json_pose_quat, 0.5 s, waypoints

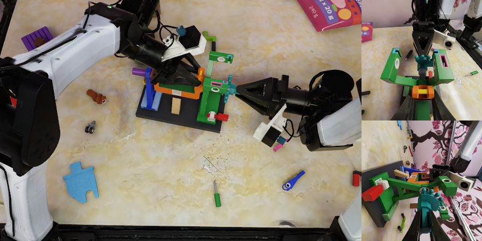R 336 -122 114, 20 98 -1, 3 0 100, 16. L 361 -13 144, -19 -85 -49, -98 21 3, 28. Camera -2 12 712, 41 1 -91, 1 -100 -1
{"right": {"position": [0.336, -0.122, 0.114], "rotation": [0.062, 0.082, 0.706, 0.701], "gripper": 0.016}, "left": {"position": [0.361, -0.013, 0.144], "rotation": [0.400, 0.549, -0.665, 0.309], "gripper": 0.028}}

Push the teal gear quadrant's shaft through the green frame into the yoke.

{"right": {"position": [0.338, -0.105, 0.116], "rotation": [0.058, 0.081, 0.708, 0.699], "gripper": 0.000}, "left": {"rotation": [0.400, 0.549, -0.665, 0.310], "gripper": 0.000}}
